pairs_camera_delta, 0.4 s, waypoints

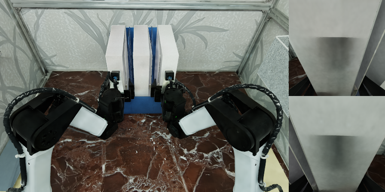R 90 -62 790, -1 -72 69, 100 -2 0, 84. L -107 -62 785, -2 -73 68, 100 -1 2, 82. Camera 707, 1 -68 -73

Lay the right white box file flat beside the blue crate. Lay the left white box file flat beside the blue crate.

R: position x=+2 y=+2 z=+5 rotation rx=-0.9 ry=-0.1 rz=-0.3 grip=-1 | L: position x=-2 y=+3 z=+6 rotation rx=-1.2 ry=-0.3 rz=+0.9 grip=-1
